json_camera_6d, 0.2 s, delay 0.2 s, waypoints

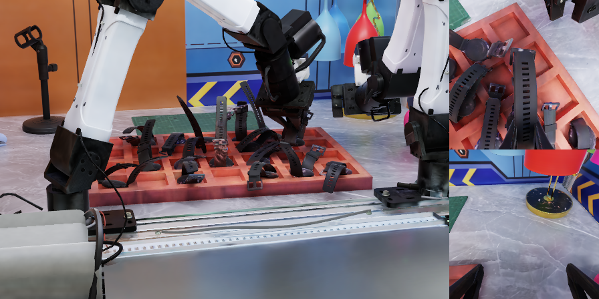R 289 -96 1590, -5 10 99, 100 -6 6, 96. L 134 -47 1414, 28 64 71, 91 6 -41, 19. Camera 471, 0 -95 -30
{"right": {"position": [0.289, -0.096, 1.590], "rotation": [-0.065, -0.993, 0.100, 0.996, -0.059, 0.059], "gripper": 0.096}, "left": {"position": [0.134, -0.047, 1.414], "rotation": [0.306, -0.766, 0.565, 0.908, 0.058, -0.414], "gripper": 0.019}}

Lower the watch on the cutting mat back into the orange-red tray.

{"right": {"position": [0.290, -0.097, 1.590], "rotation": [-0.065, -0.993, 0.099, 0.997, -0.060, 0.057], "gripper": 0.096}, "left": {"position": [0.129, -0.041, 1.415], "rotation": [0.291, -0.773, 0.563, 0.919, 0.062, -0.390], "gripper": 0.014}}
